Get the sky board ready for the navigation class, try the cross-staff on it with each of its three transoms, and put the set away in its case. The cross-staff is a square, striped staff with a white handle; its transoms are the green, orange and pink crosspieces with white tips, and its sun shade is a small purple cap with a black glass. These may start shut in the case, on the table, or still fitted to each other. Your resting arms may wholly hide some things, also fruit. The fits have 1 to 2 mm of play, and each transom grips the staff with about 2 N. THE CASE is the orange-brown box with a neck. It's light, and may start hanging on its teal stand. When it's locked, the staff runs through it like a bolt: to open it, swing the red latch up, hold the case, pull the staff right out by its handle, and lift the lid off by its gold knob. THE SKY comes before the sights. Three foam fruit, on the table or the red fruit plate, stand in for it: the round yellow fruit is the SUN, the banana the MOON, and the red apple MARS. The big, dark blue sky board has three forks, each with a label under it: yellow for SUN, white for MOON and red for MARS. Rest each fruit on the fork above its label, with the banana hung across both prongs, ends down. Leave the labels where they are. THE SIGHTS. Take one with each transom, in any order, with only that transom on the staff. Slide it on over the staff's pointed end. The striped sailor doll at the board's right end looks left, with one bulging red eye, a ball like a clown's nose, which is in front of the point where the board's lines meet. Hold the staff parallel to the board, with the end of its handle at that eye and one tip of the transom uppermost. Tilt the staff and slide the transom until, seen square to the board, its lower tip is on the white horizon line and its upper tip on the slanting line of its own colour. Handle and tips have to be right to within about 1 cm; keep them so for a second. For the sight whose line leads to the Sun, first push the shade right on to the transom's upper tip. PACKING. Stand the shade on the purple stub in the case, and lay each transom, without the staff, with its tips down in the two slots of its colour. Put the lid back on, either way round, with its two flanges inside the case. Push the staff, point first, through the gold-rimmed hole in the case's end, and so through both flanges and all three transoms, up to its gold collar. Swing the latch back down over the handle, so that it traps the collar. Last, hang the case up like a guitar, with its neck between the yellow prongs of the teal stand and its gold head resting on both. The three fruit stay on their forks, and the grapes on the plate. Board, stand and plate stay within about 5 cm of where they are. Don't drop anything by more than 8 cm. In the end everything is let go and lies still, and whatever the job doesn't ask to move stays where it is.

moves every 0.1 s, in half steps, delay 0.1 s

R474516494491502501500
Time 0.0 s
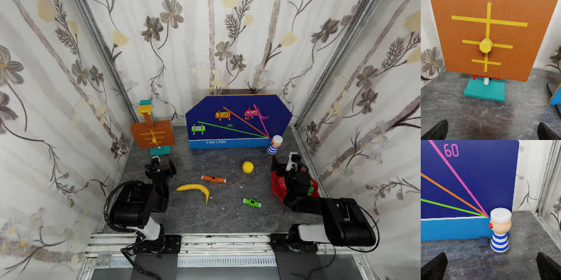C551 R599684377500507600600502500095 L438696374475517595596493527096

R449530487483504499500
R440536483480506500500
R446542479478512501500
R455548479475518503500
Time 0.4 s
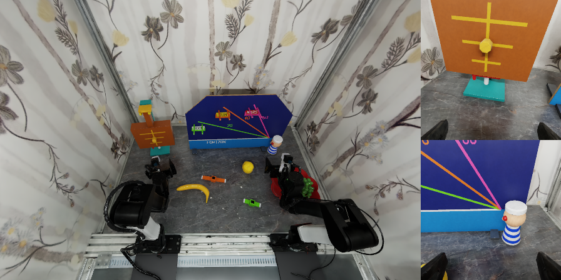C551 R588688375497516599600501503095 L438696374475517595596493527096

R458544480476518501500
R457540484478520501500
R456536486478522501500
R458536487478520501500
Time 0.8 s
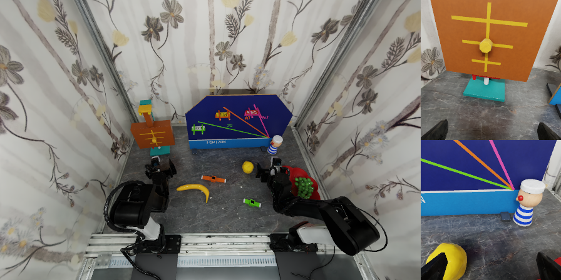C551 R578695371499527596600501501095 L438696374475517595596493527096

R457544484476520501500
R459548483475522498500
R459546483475520498500
R479534487483518499500
